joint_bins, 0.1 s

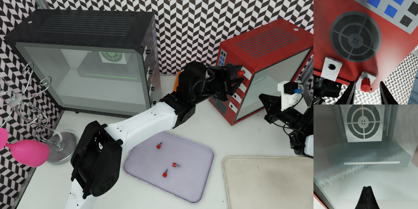R joints -17 112 49 55 -47 -5, 489 -321 152, 86 50 -11, 50 -86 -2, 0. L joints -43 132 112 21 16 -118, 467 -200 291, 50 -87 0, 41 24 88, 39. Camera 2 -2 725, 62 9 -78, 5 -100 -8

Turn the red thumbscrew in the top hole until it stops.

128 128 128 128 128 128 0 128 128 128 128 129 128 97
